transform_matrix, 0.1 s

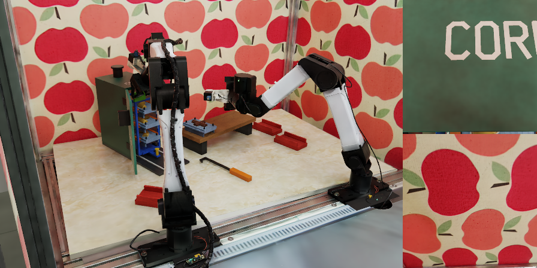R 520 -123 220, 97 -25 1, -1 0 100, 83. L 510 236 249, 66 23 -72, 33 -94 0, 46. Camera -699 577 632, 83 -40 -40, -43 -90 0
right matrix: 0.246 -0.006 0.969 0.520 0.969 0.002 -0.245 -0.123 0.000 1.000 0.007 0.220; gripper: 0.083
left matrix: 0.676 0.329 0.659 0.510 0.235 -0.944 0.231 0.236 0.699 -0.001 -0.715 0.249; gripper: 0.046

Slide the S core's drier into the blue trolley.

right matrix: 0.285 0.017 0.958 0.538 0.958 0.010 -0.285 -0.141 -0.014 1.000 -0.014 0.210; gripper: 0.087
left gripper: 0.030
